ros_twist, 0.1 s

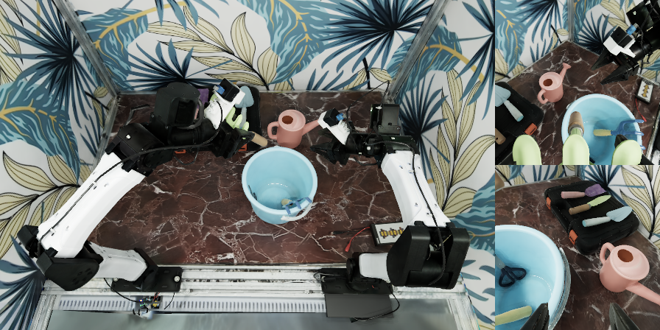R 334 -192 247, 44 74 -51, 88 -46 9, 53. L 272 21 395, 50 -72 -49, -80 -60 5, 70. Camera -141 -10 940, 50 2 -87, 1 -100 -2

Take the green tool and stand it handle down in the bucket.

right_twist: {linear: {x: -0.035, y: -0.134, z: -0.059}, angular: {x: -0.08, y: 0.31, z: -1.14}}
right_gripper: {position: 0.057}
left_twist: {linear: {x: -0.048, y: -0.220, z: -0.019}, angular: {x: 0.27, y: 0.92, z: 0.77}}
left_gripper: {position: 0.055}
